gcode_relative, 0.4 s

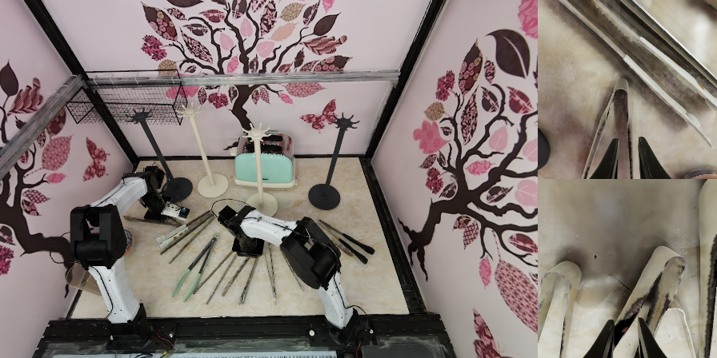R 245 -21 28, -1 -1 -100, -17 -99 1, 23. L 384 313 51, 0 0 -100, -98 18 0, 19. Camera -108 -95 883, 64 0 -77, -2 -100 -2

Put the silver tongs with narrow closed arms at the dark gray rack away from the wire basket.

T1 G91 G1 X-0.2 Y-0.2 Z-10.8 A0.0 B0.0 C0.0 S23.1
T2 G91 G1 X0.0 Y0.0 Z0.0 A0.0 B0.0 C0.0 S18.6
